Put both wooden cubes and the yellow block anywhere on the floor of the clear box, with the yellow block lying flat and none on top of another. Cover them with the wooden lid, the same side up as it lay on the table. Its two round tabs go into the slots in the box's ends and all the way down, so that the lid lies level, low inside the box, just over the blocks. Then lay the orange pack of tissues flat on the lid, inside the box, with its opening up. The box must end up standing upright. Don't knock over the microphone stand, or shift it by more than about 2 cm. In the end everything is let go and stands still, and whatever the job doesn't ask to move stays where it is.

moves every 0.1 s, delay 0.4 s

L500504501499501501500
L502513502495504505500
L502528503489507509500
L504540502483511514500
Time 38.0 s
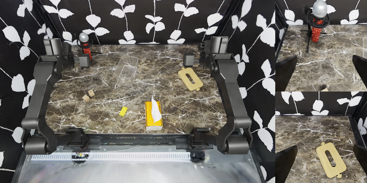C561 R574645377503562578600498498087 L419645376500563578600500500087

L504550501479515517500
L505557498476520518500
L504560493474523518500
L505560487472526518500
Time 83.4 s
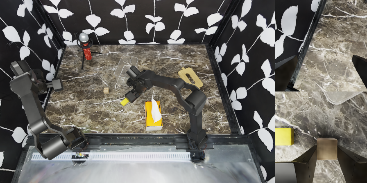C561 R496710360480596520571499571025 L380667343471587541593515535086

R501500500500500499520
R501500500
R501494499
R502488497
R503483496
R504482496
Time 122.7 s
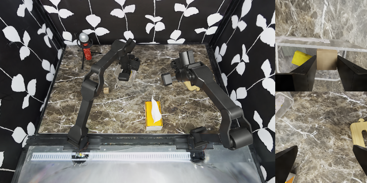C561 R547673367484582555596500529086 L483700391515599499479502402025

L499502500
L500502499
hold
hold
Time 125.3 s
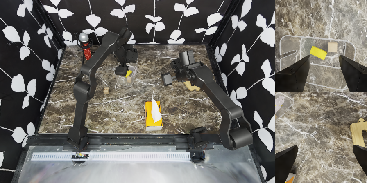C561 R547673367484582555596500529086 L482676389524596514482519403045

L496496496
hold
hold
hold
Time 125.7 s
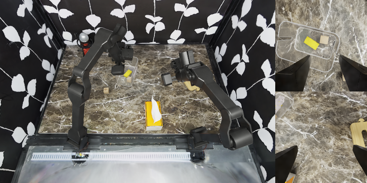C561 R547673367484582555596500529086 L475668383521597513500514401045

L499502500
L498504500499496500500
L495507500497491500500
L492510501496486500500
L489513500496483500500
L487516499495480500500
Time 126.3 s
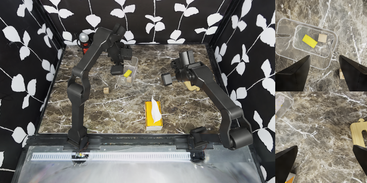C561 R547673367484582555596500529086 L475668383521597513500513401045

L485517499494476500500
L483520497493474501500
L482521496494472501500
L481524494494471501500
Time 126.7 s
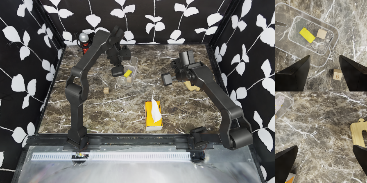C561 R547673367484582555596500529086 L471673382518598512523508403045

L480523493494469501500
L479524490494469501500
L479524489494469502500
L480523488495470502500
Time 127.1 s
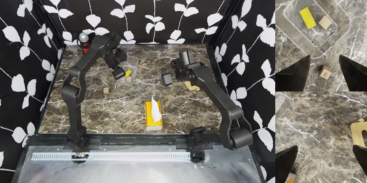C561 R547673367484582555596500529086 L465681381513599509553501415045

L481522487495471502500
L481521487496473502500
L483520487496475502500
L485518487497477502500
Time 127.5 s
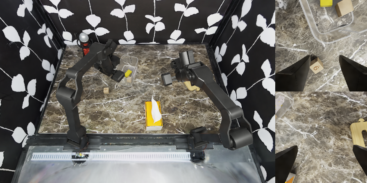C561 R547673367484582555596500529086 L456691375506600505587497450045

L487515488498480502500
L489512490498484501500
L492508492499489501500
L495504496500494501500
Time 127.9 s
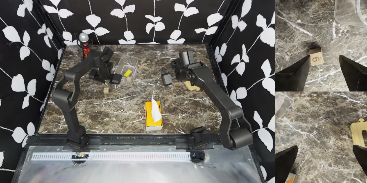C561 R547673367484582555596500529086 L449699370501600501599499483045

L498502499
L499500500
hold
hold
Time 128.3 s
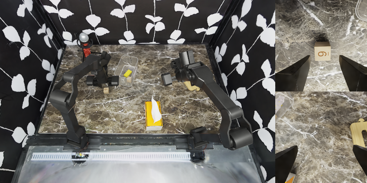C561 R547673367484582555596500529086 L446703366499600500600501500045

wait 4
L500503500
L500506500
L500507500
L500506500
L500505500
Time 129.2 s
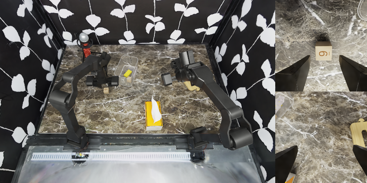C561 R547673367484582555596500529086 L446703366499600500600501500045

L500505500
L500505500
L500505500
L500505500
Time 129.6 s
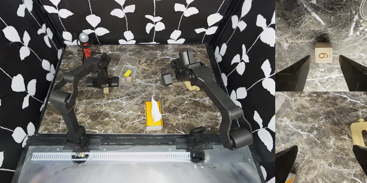C561 R547673367484582555596500529086 L446705366499600500600501500045

L499505500
L499505500
L499505500
L500505500
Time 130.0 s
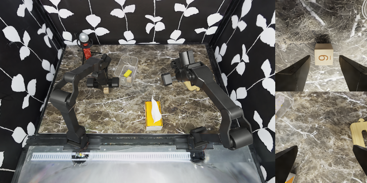C561 R547673367484582555596500529086 L446707366499600500600501500045

L500505500
L500503500
hold
hold
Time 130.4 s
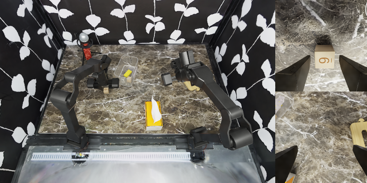C561 R547673367484582555596500529086 L445708366499600500600501500045

hold
hold
L500501500499500500460
L499500500499500500460
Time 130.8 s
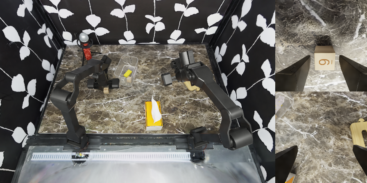C561 R547673367484582555596500529086 L445709366499600500600501500045

L500499500500500500470
L501500500500500500476
L500500500500500500477
L499500500500500499477
L500491500
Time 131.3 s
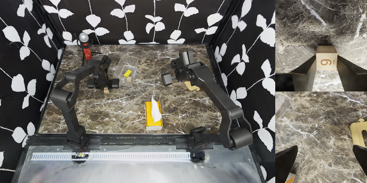C561 R547673367484582555596500529086 L445710366499600500600501501025

L500483499
L503473503
L503468502
L508463505502502500490
L512461508503503499490
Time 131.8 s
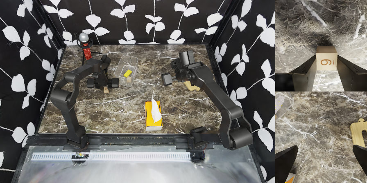C561 R547673367484582555596500529086 L445707367499600500600501501025

L515461511504503499490
L516463511504503499490
L514470510503503499490
L512476509502503499490
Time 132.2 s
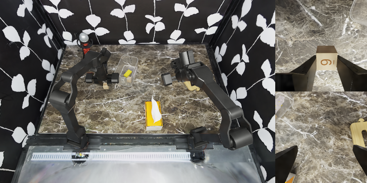C561 R547673367484582555596500529086 L447695368500600501600500499025

L507487504
L502495501
hold
hold
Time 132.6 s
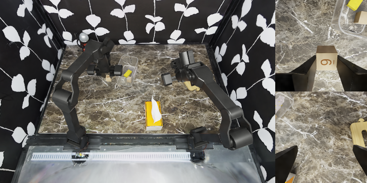C561 R547673367484582555596500529086 L454680373502600506600499494025

hold
L511500510503503499490
L536498529508508497490
L557497542512513495490
L551498534510511495490
L525500515505506498490
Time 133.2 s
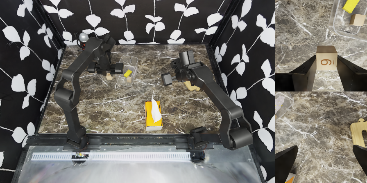C561 R547673367484582555596500529086 L456679374502600507600499493025

L505499504
hold
hold
hold
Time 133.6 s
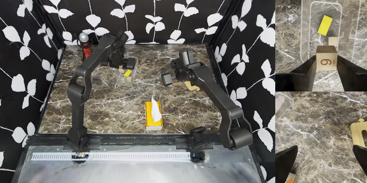C561 R547673367484582555596500529086 L473679386509598518598495479025

hold
hold
L499504500499500500490
L499509500498500501490
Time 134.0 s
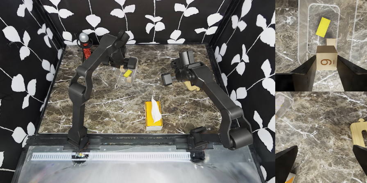C561 R547673367484582555596500529086 L473679386509598518597495478025

L500511500
L501510500498500501490
L500510500497500501490
L500509500
L500506500
L501507500498500501490
L500508500
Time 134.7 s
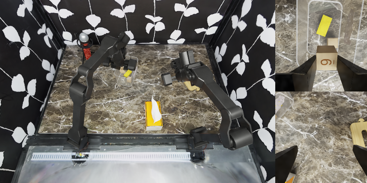C561 R547673367484582555596500529086 L473683386508598516598496478025

L500510500498499501490
L500511500498499501490
L500510500497500501490
L499510500
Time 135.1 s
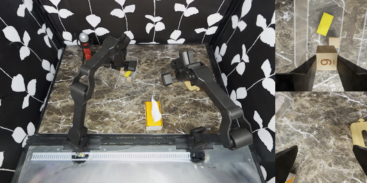C561 R547673367484582555596500529086 L473687386506599513598497478025

L500506500
L500506500499500501490
L501508501498500501490
L500510501497500501490
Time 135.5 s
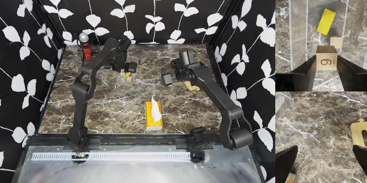C561 R547673367484582555596500529086 L473691386504599510598498479025

L500510500
L500508500498500501490
L500508500
L500506500499500501490
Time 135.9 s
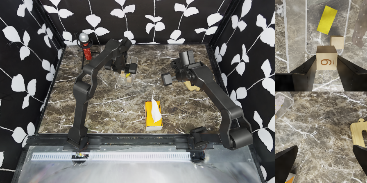C561 R547673367484582555596500529086 L473694386503600507598498479025

L500507500498500501490
L501506500
L500506500
L499505500499499501490
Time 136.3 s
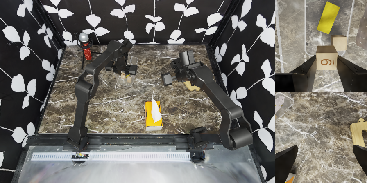C561 R547673367484582555596500529086 L473697386502600505598499478025

L500505500
L500504500499500501490
L500504500
L501504500499500500490
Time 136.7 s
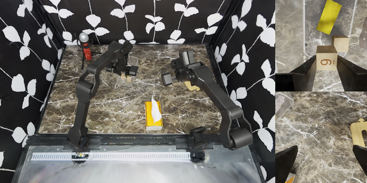C561 R547673367484582555596500529086 L473699386501600504598500478025

L500505500
L500505500499500500490
L499505500499500501490
L499505500
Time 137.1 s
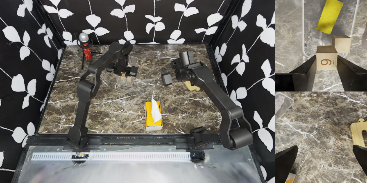C561 R547673367484582555596500529086 L473701386500600502598500479025

L500504501499500501490
L500502501
hold
hold
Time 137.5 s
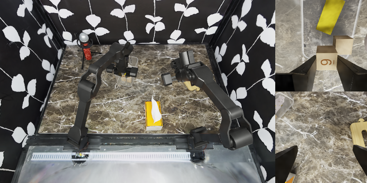C561 R547673367484582555596500529086 L473703386499600501598501479025

hold
hold
hold
L500500499500500500522
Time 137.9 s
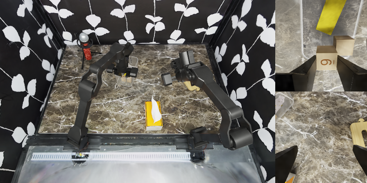C561 R547673367484582555596500529086 L473703386499600500598501479025

L500499500500499499522
L500500500500500500520
hold
L500492500502500499500
L501484500503500498500
L500474500506500497500
L500467500507500496500
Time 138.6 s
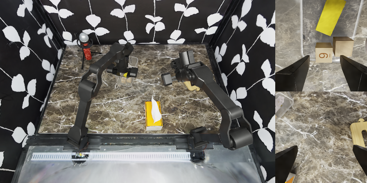C561 R547673367484582555596500529086 L473703386499600500598501479045

L500462500508500495500
L501460500509500495500
L500465500508500496500
L500471500506500497500
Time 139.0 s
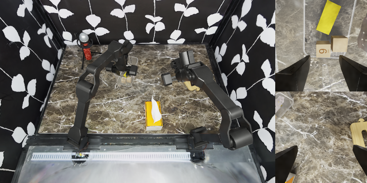C561 R547673367484582555596500529086 L473694386503600507598499479045

L500484500503500498500
L500493500
hold
hold
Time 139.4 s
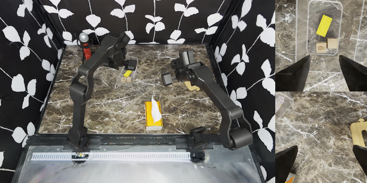C561 R547673367484582555596500529086 L473681386508598517598495478045

hold
hold
L499498499
L496493494502501500500
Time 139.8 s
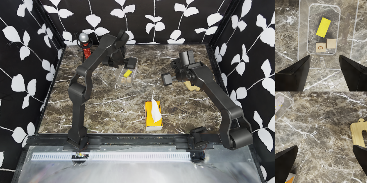C561 R547673367484582555596500529086 L473679386509598518597495478045

L492487488504502499500
L487482482505504499500
L483479476506505499500
L480479470508505498500
L478481466509506498500
L477485463509506499500
L477491462509506499500
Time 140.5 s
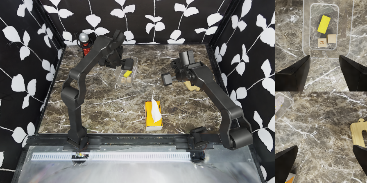C561 R547673367484582555596500529086 L468672379512596524596495473045

L477497462509505499500
L479501465508505499500
L482504469507505500500
L485506474506504500500
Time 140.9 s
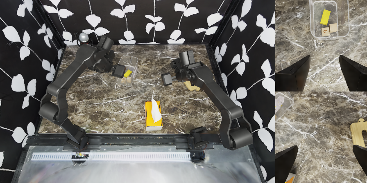C561 R547673367484582555596500529086 L460666367516593533594496466045

L489506481505503500500
L493505489503502500500
L497502496
hold
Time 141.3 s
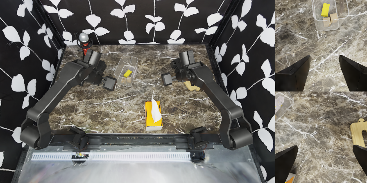C561 R547673367484582555596500529086 L452666353520589542591499459045

hold
hold
hold
R502502501499502501500
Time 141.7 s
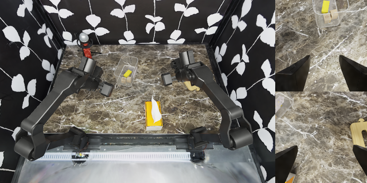C561 R547673367484582555596500529086 L450667350521587545590500457045

R508507505496508502500
R516513509492515504500
R524518513488522506500
R532523515485528507500
R538528515484533508500
R543532513483537508500
R545534510482539508500
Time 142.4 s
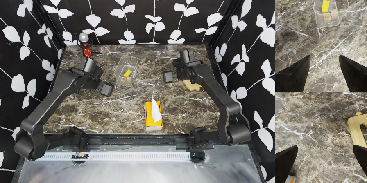C561 R553677370489586549599506511086 L450667349521587545590500457045

R547534506482540507500
R545534502484539507500
R543533498485537506500
R538530496487533505500
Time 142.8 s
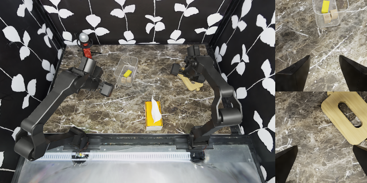C561 R567688375499594533593513466086 L450667349521587545590500457045

R531525495489528504500
R523519495491521503500
R514510497495513501500
R505504498498505500500
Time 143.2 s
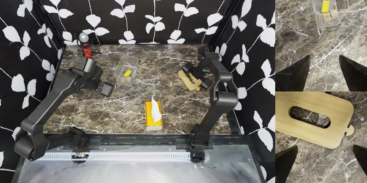C561 R585701375502599510561507421086 L450667349521587545590500457045

hold
hold
hold
hold
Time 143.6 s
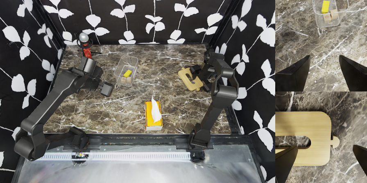C561 R593708374500600499538499407086 L450667349521587545590500457045

R500503500500500500484
R500505500500500500484
R500506500
R501506499500500500507
R500505500
R500505500
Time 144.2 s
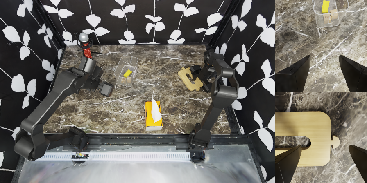C561 R593709374500600499538499408063 L450667349521587545590500457045

R500505500
R500505499
R500505500
R500504501
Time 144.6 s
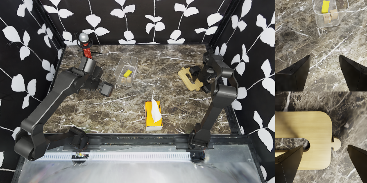C561 R593711374500600500538500408070 L450667349521587545590500457045

R500505500
R500505500
R500505499
R500504499
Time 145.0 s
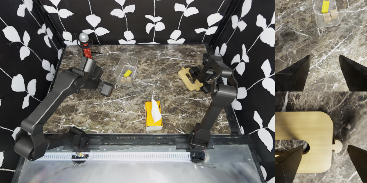C561 R593712374500600500538500408070 L450667349521587545590500457045

R499502500
hold
hold
hold
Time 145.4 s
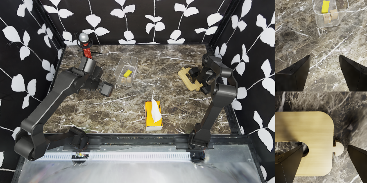C561 R593714374500600500538500408070 L450667349521587545590500457045

R501500500500500500460
R500500500500500500460
R500500500500500500460
R500500500500500500460
R500500500500500500460
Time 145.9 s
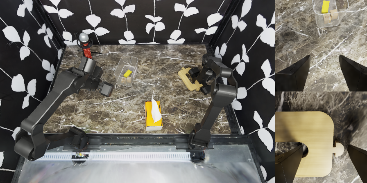C561 R593715374500600500538500408063 L450667349521587545590500457045

R500500500500500500460
R501491500
R499481500
R499479499
